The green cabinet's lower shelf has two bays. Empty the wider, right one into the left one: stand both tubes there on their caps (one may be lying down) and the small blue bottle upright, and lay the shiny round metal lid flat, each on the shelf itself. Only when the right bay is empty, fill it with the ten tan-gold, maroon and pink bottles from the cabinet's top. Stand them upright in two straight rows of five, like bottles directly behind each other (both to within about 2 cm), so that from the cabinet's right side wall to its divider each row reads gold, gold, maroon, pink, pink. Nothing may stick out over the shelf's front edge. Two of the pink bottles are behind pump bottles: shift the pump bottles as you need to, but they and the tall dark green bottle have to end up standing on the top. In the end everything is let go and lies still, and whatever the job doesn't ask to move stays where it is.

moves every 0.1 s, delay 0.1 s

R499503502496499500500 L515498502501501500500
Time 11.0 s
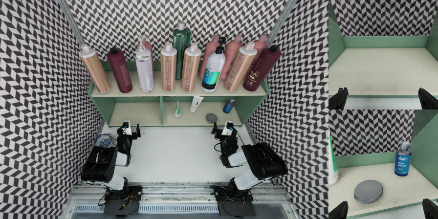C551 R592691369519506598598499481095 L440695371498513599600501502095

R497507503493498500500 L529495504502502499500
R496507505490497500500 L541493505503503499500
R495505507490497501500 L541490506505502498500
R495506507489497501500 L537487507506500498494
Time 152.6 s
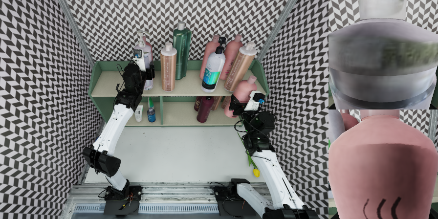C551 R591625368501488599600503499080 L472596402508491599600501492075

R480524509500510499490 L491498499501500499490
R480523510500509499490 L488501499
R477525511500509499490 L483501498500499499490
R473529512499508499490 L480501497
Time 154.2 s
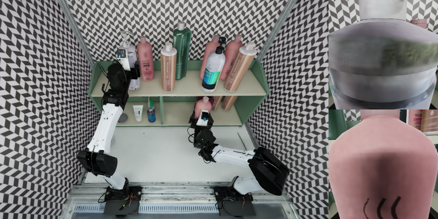C551 R549657367521490597598502479080 L453598405503493600600502497075

R458530506498502496490 L478492485501498497490
R468527506497501495490 L484491485501499497490
R470528506496500493490 L485491485503499498490
R471528506495500493490 L485492485503499498490
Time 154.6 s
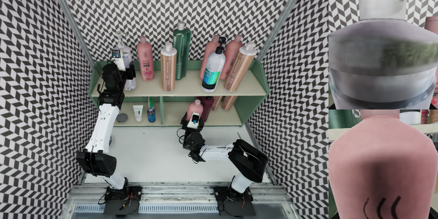C551 R539662367526489596597506475080 L447599405501494600600502499075

R468529508495499492490 L484493485504499498490
R467530507494497490490 L486490486505499497490
R469530507494496488490 L490493486505499498490
R471529508494496488490 L494498487504499498490
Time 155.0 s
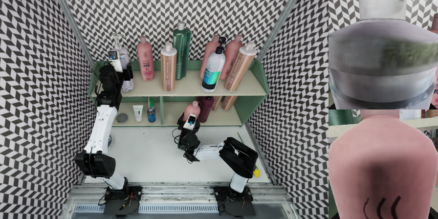C551 R535664367530489595595511471080 L443600404501494600600501499075

R472528508494496488490 L496500488503499498490
R471527508494495487490 L496503489
R471527508494494487490 L496506491
R471527508494494487490 L496508492
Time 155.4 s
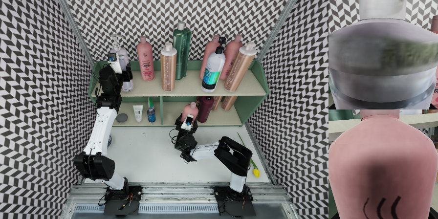C551 R532665366533490594594512468080 L443600403501490600600501499075

R471527508495494487490 L496511493
R473527508495494487490 L496512494
R475525508495493487490 L496512495497499499490
R479522507496493488490 L496512496497499499490
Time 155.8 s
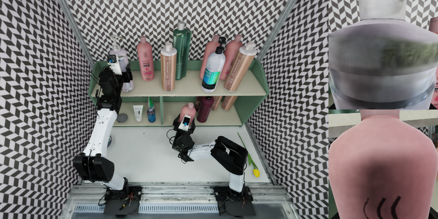C551 R530667367533491594594510467080 L443600402501488599600501499075

R480520508496493489490 L496512496496499499490
R480520508497493489490 L497512497496499499490
R480520508497493489490 L496512497496499499490
R481519507497493489490 L497512497496499499490
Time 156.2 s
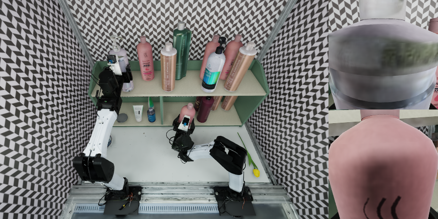C551 R529669367534491594594509467080 L443600401501487599600501499075

R484513505497493490490 L497512499495499499490
R487506504498494493490 L497512501495499499490
R491502503499495495490 L498511503495499499490
R494502502499497496490 L499511503495500500490
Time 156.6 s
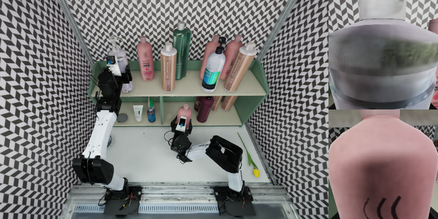C551 R525672368528491596596502472080 L442600400500487599600500500075

R498501501 L499511503495500500490
L500511503496500500490
R502501499 L500511503496500500490
R503500499 L500510503496500500490
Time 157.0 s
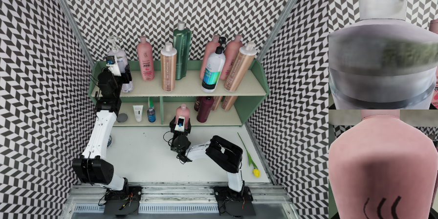C551 R524672369525491596597499475080 L442600400500487599600499500075

R503500499 L500510503496500500490
R503500499 L500510503496500500490
R503499499 L500510503496500500490
R503500499 L500510503496500500490
R503500499 L500509503496500500490
R503500499 L500509503497500500490
R502500499 L500509503497500501490
R502500499 L501509503497500501490
L500509503497500501490
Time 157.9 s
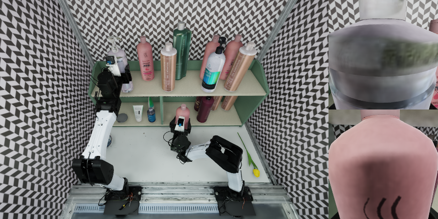C551 R524672369526491596597499474080 L442600400500487599600499500075

L500509503497500500490
L500508503497500500490
L500508503497500500490
L500508503497500501490
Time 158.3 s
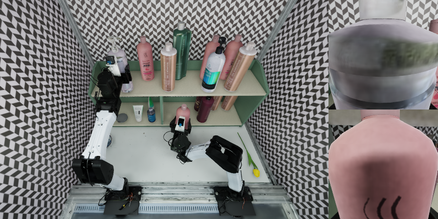C551 R525672368527491596596500473080 L442600400500487599600499500075

L500508503497500501490
L500508503
L500508503
L500508503
L500508503
L500507503
L500506503
L500506502
L500505502
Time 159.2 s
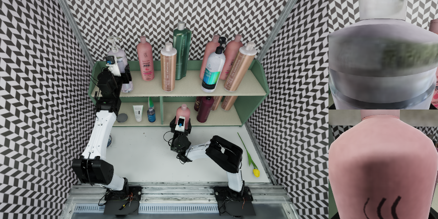C551 R525672368527491596596500473080 L442600400500487599600499500075

L500505502
L500505502
L500505502
L501505502
R504503514 L500505502
R509505528501500500490 L500505502
R511507540 L500505502
R512509548502500499490 L500505502
R509508550 L500505502
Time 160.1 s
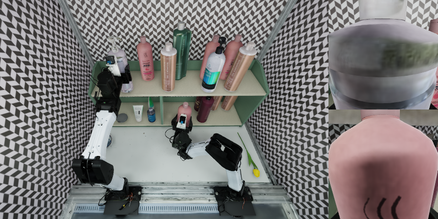C551 R529674375529490595596500471080 L442600400500487599600499500075

R504505547502496500490 L500505502
R502500547502495500490 L500505502
R502495547502495501490 L500504502
R504493548502496502490 L500504502
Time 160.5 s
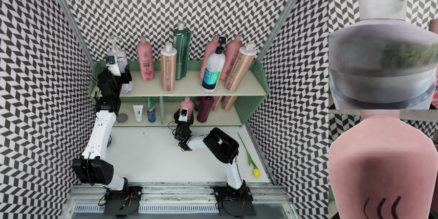C551 R533677391528490595596497471080 L442600400500487599600499499075

R506493548502497502490 L500504502
R508494547502498503490 L500504502
R509494547502498503490 L500504502
R509493547502498503490 L500504502
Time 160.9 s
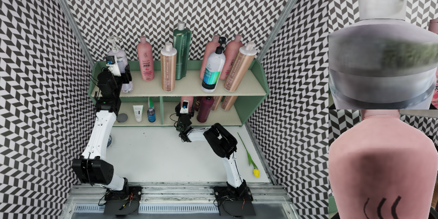C551 R535677404527490596596496472080 L442600400501487599600500499075

R510491547503499503490 L500504502
R511489547503499503490 L500504502
R511487543504499504490 L500504502
R510486531504500504490 L501504502
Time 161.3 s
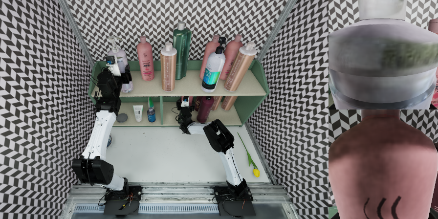C551 R538679418526492596596495474080 L442600400501487599600500499075

R507493520504500504490 L501504502
R505498512504501504490 L500504502
R504500509505501505490 L501504502
R504499508506501505490 L501504502
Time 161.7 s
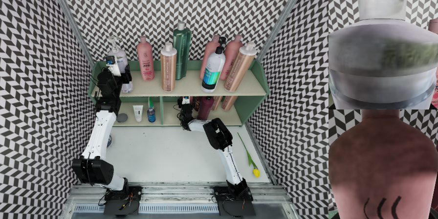C551 R540682424525494597597493475080 L442600400501487599600500499075

R505495507506502505490 L500504502
R505498505505502505490 L500504502
R505501504504502505490 L500504502
R505503504504502504490 L500504502
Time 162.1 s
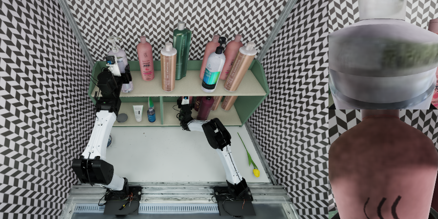C551 R539683425524492597597494475080 L442600400501487599600500499075

R505506504503502504490 L500504502
R505509504502502503490 L500504502
R505509504502502503490 L500504502
R505509504501502502490 L500504502
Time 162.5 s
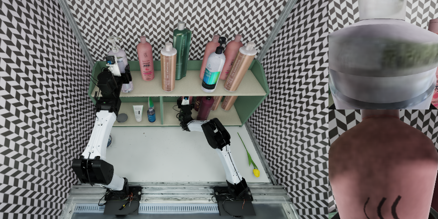C551 R539683425524490597597496475080 L442600400501487599600500499075

R505509504 L500504502
R505509504 L500504502
R505509504 L500504502
R505509504 L500504502
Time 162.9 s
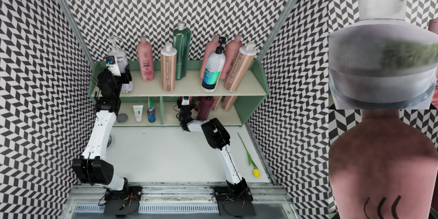C551 R539683425524490596597497475080 L442600400501487599600500499075

R505509504 L500504502
R505508503 L500504502
R505508502 L500504502
R504508501 L500504502
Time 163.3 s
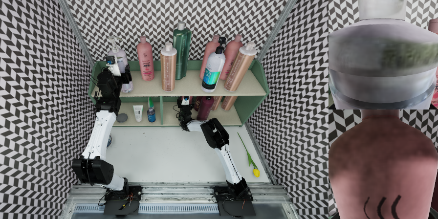C551 R539683426525488596597499475080 L442600400501487599600500499075

R504508501 L500504502
R503508501497501499490 L500504502
R503507501497501499490 L500504502
R503507501497501499490 L500504502
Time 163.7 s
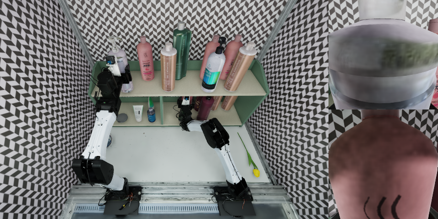C551 R540684426525488596597501475080 L442600400501487599600500499075

R502507501497501498490 L500504502
R502507501497501498490 L500504502
R502507501497501498490 L500504502
R502507501498501498490 L500504502
R502507500 L500504502
R501507500 L500504502
R501506500 L500504502
R501507500 L500504502
R501506500 L500504502
R501506500 L500504502
R501506500 L500504502
R501506500 L500504502
R501506500 L500504502
R501506500 L500504502
R501506500 L500504502
R501506500 L500504502
R501506500498500499516 L500504502499500499520
R501506501498500499516 L500504502499500499520
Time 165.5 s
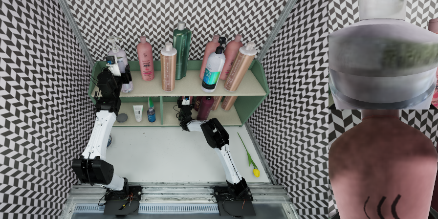C551 R540684426525488596597501475080 L442600400501488599600500499076

R501505500498500499514 L500504502499500499517
R497498498 L501480497508500498500
R494493496 L501463492514500498500
R494493496502499502500 L500458491515500498500
